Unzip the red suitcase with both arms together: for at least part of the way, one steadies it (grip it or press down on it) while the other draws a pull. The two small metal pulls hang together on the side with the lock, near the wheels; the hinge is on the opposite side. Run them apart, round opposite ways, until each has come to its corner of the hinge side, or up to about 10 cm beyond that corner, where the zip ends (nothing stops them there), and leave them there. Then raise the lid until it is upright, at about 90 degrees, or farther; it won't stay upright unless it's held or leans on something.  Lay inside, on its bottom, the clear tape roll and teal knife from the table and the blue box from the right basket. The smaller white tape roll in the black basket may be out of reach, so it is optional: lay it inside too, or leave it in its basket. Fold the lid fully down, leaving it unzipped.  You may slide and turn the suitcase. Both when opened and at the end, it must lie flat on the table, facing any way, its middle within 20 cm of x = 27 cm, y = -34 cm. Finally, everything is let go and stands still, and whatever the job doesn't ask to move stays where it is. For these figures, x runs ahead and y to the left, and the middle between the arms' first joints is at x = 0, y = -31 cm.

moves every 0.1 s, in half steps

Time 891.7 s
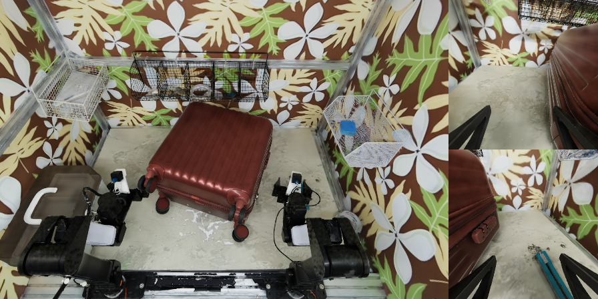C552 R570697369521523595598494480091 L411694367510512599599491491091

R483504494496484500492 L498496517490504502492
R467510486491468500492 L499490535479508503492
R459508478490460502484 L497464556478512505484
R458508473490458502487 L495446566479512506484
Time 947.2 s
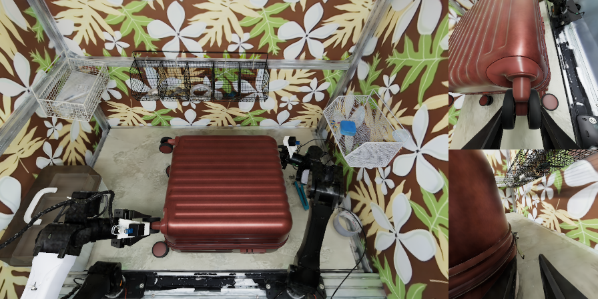C552 R549697409409501542542506591031 L440673311573563525498539408046

R474470457508482497500 L503498466
R474472452508482497500 L502498463
R474472452508480497500 L502498463
R473474454508480497500 L503498466496502500490
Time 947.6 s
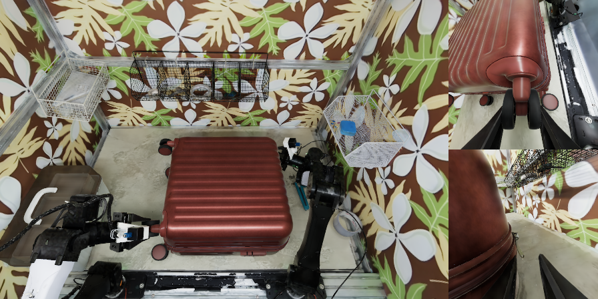C552 R549697407409501542542506590031 L440673309573563526499539408046

R473474454506480496500 L502496468
R474474458506480496500 L502496472
R474474461506480496500 L503496475
R474474463506478496500 L503496479
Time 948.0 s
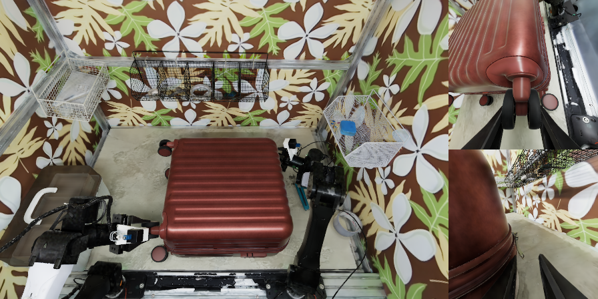C552 R549697406410501543543506590031 L440673308573564526499539408046

R474476463506478496500 L503496479
R473474465506478496500 L503496479
R473474465506478496500 L503496479
R475476465506478496500 L502496481
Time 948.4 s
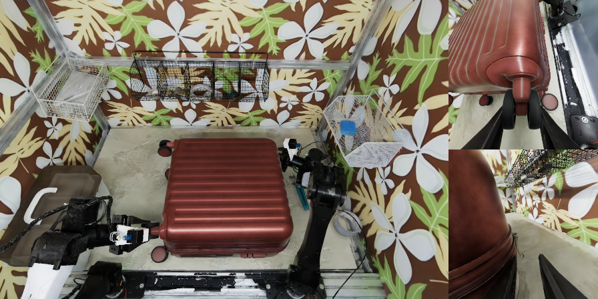C552 R549697406410501543543506590031 L440673307573564526499539408046

R474476467508478497500 L502496481
R475478468508478497500 L502496483
R475482473508480497500 L502496487
R477486473506482496500 L502496492
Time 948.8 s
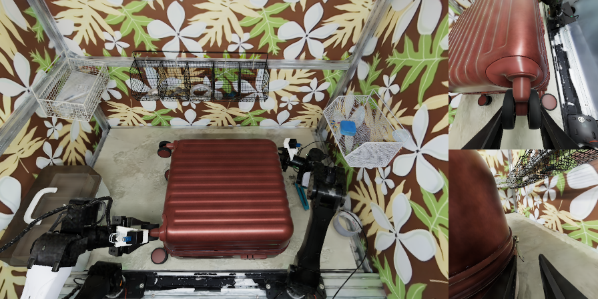C552 R549695405409501542542505591031 L440673306573564525499537407046

R476486475506482496500 L502496492
R476488475506482496500 L502496492
R478488476505482498500 L503496495
R478490476505482498500 L503496495
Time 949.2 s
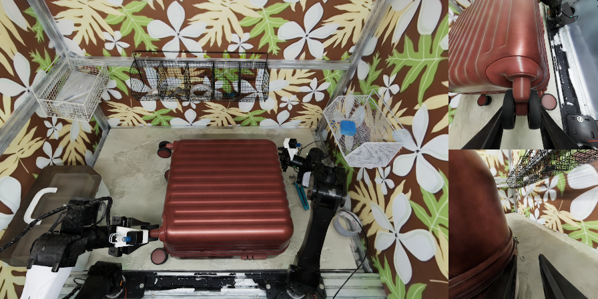C552 R548695405409501542542505591031 L440673306573564524499536407046

R478490476505482498500 L503496495
R477490478505482498500 L502496496
R479492479505484498500 L501496498504504500490
R480494481505484498500 L502496501505504498490
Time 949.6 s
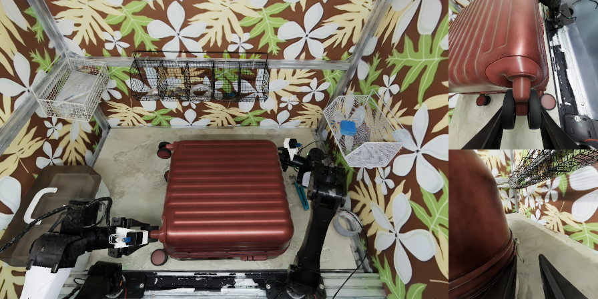C552 R548694404408501540540504591031 L440673305573565524499535406046

R480494481504486497500 L501496503507504499490
R482496482504486497500 L503496504507504499490
R481498484503486499500 L503496504507504499490
R481498484501486498500 L503496504507502499490
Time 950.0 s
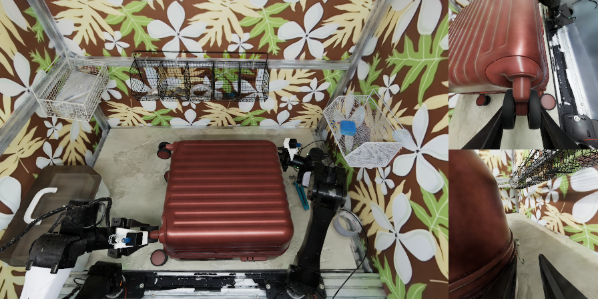C552 R548694404408501540540503592031 L440673305573565524499535406046

R481498484501488498500 L502498505507502499490
R481500484501488498500 L502498505505502498490
R483500485500488500500 L502498505
R483500485500488500500 L502498505
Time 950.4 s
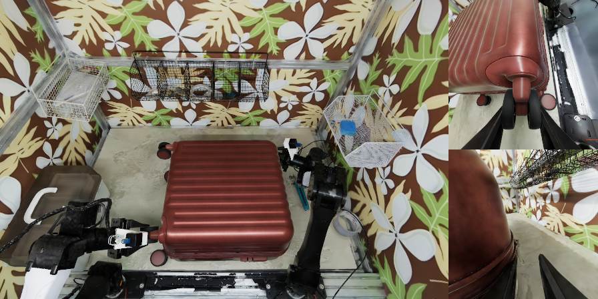C552 R548693403408501539539502592031 L440673304573564524499536407046

R482502487500488500500 L503498504
R482504487500488500500 L503498504
R482504487500488500500 L503498504
R482504487500488500500 L503498504
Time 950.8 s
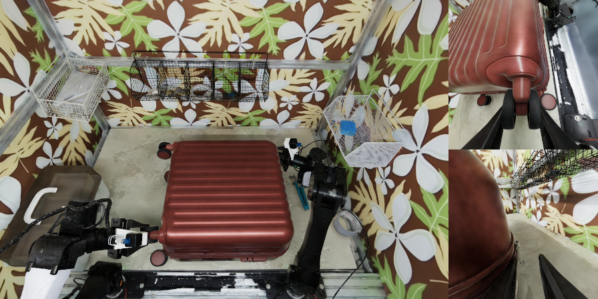C552 R548693403408500539539502592031 L440673304573564524499536407046

R482506487500490500500 L503498504
R481506489498490499500 L503498504
R481508489498490499500 L503498504
R481508489498488499500 L503498504
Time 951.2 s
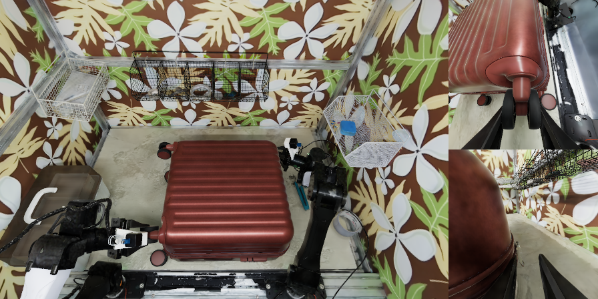C552 R548692403408500539539501592031 L440673304573564524499536407046

R481508489498488499500 L503498504
R481508489497490501500 L503498504
R507508486496494500500 L503498504503502499504
R530506484496498500500 L503498504
R558512490495512497500 L503498504
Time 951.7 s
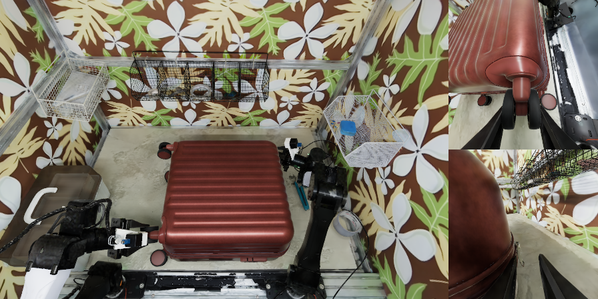C552 R549692403408501539539501592031 L440673305573564524498537407046

R586516497492524498500 L503498504
R582516504490528497500
R589538505483538494528 L500494504498498499500
R597558507476548490528 L501488507503496499500
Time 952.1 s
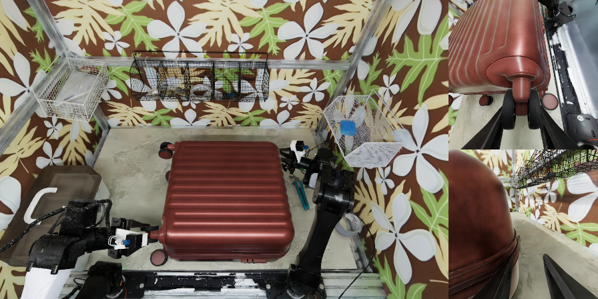C552 R556692399410503542543502590051 L440673305573564524497539408046

R590562506476548490516 L500488509
R590568497470552483500 L498470517509496500500
R596572489466558479500 L499452526518494500500
R604570477462564473500 L498424537531494500500
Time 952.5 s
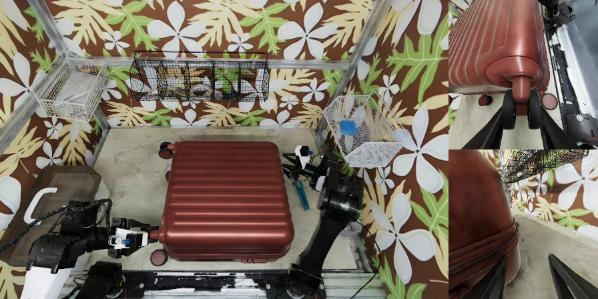C552 R562696394416511553554507584059 L440672305573564524497538408046

R611568472462566468500 L499396548545492499500
R595566482467556473500 L499398548545492499500
R589568481467552473500 L499388553550494498500
R591570477464552474500 L500384560553496497500
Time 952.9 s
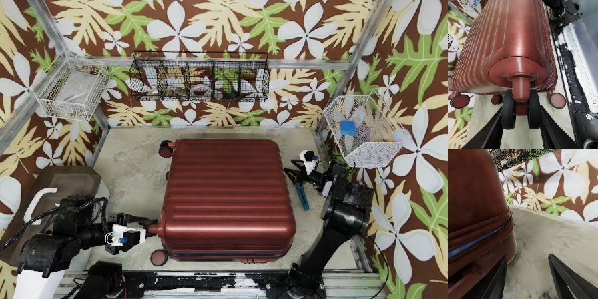C552 R568698390426522564567509574059 L440665307572563530496546412046

R592566476466550475500 L499378562555496496500
R599562470465552472500 L500368569563498495500
R599564466465552472500 L501360576567500495500
R593564463464550474500 L501362576565500494500
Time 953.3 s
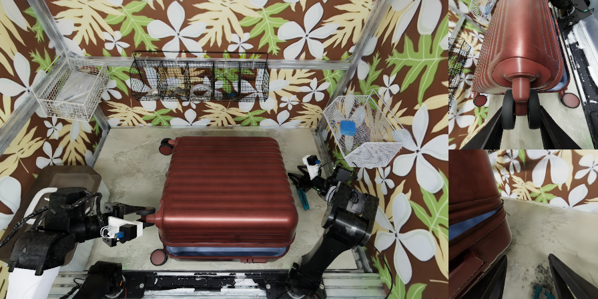C552 R575702384440535572579509561059 L440655312572558538496558419046

R595566459462550473500 L501358580567500495500
R597566456460552472500 L501354580568500493500
R586560464467544477500 L501372567559500493500
R583558467468540478500 L501376563557498492500
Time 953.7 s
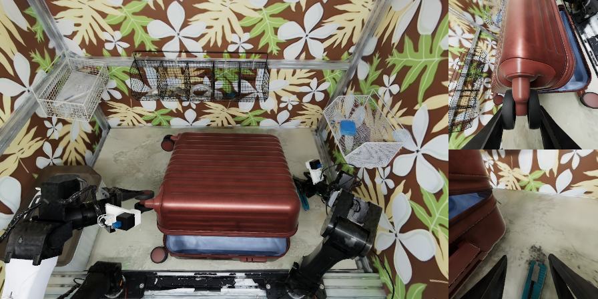C552 R581705379453546575586508550059 L440646320573552545494569428046

R581558461466542479500 L499372566557498492500
R582558451460546476500 L499358575560498491500
R575550456465542481500 L499368566555498491500
R573546460467540482500 L499372562554498490500
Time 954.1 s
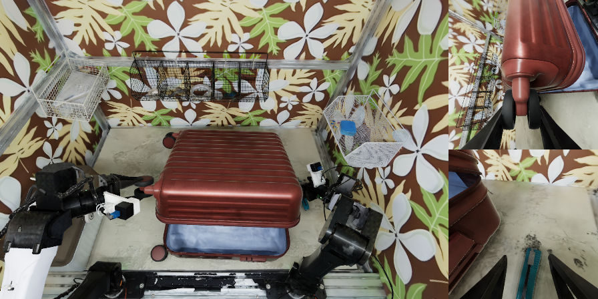C552 R584707375463554575591506541059 L441638327574547549494577437046

R562544459462542482500 L497372565554498490500
R551542449455546483500 L497360576558498490500
R546534451455544483500 L495358580558498490500
R531524459457540484500 L494360581558498490500
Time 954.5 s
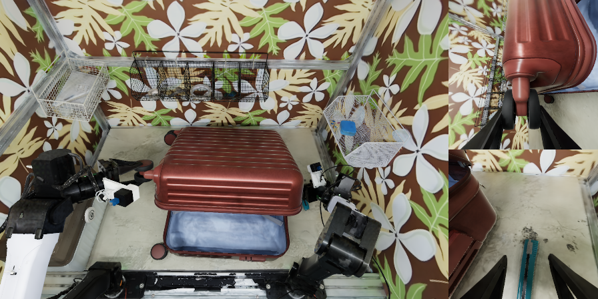C552 R585706372474563573595504531059 L441630335575539553493584447046

R520520463455538483500 L493360583558498490500
R517516468460536483500 L492366576555498491500
R533516474468534484500 L493366579555496491500
R553518481474532485500 L492368581555496491500
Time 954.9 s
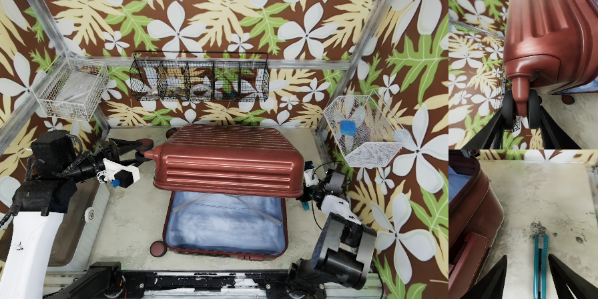C552 R579706369478572566596505526059 L441622347577531556493591460046

R562520486480530486500 L490378575551496491500
R561518489482526487500 L487380578551494491500
R558516490485522486500 L486380580553494492500
R557514492486522487500 L486384575551492491500
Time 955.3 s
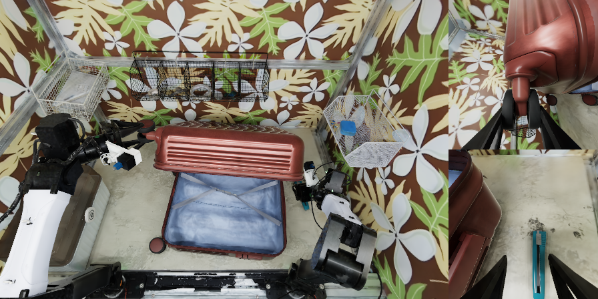C552 R580706368481574565597506523059 L441616357579524557493595471046

R550514493488518488500 L483384581551492491500
R540518491489516490500 L481386584553492492500
R529518492490512493500 L480390577548490492500
R516512494494506495500 L479394581550488493500
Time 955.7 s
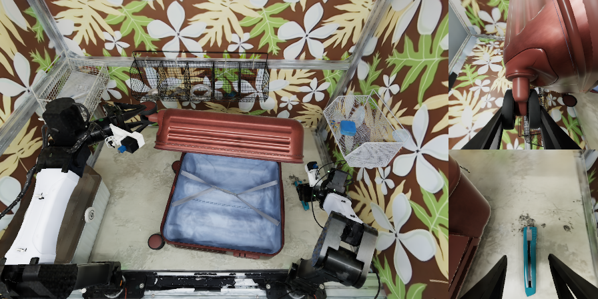C552 R585708367488578562599502516059 L442610371581514557493599485046

R510504498497504496500 L475396584552486494500
R506500501 L475398579550486493500
R503498504 L472404584552484494500
R501496503 L469410592552482494500
